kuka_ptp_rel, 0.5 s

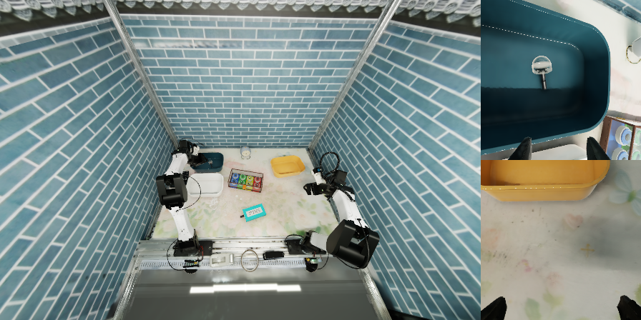R joints -26 72 51 -38 -20 -31, 301 -388 135, 57 10 -81, 18 -98 1, 93. L joints 9 119 101 -45 28 -8, 503 303 131, 46 -40 -79, 5 -88 48, 45. Camera -107 61 891, 63 -1 -77, -1 -100 1

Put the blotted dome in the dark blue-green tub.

R: GRIP(93.5)
L: PTP_REL {A1 -0.02, A2 -0.25, A3 -0.48, A4 0.42, A5 0.16, A6 0.12}
L: GRIP(45.6)
